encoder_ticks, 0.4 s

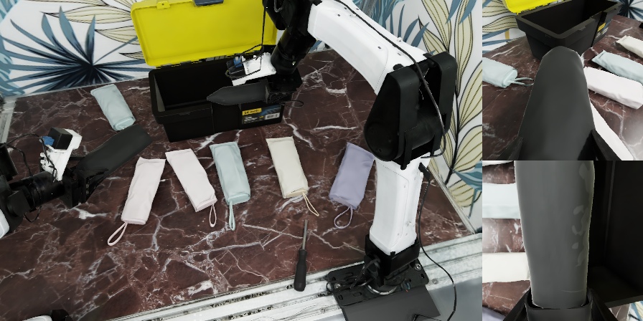R joints 13 113 112 -73 -11 -79, 417 -173 193, 21 24 -95, 98 3 22, 52. L joints 10 77 36 -3 49 36, 332 229 136, 57 -68 -46, -75 -66 3, 54. Camera -104 8 722, 54 -12 -83, -23 -97 0
2197,3331,3317,1217,1923,1151,52,2162,2927,2452,2017,2607,2453,54

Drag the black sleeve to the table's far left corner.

2197,3482,3502,1231,1977,1134,12,2218,3018,2458,2159,2537,2374,49
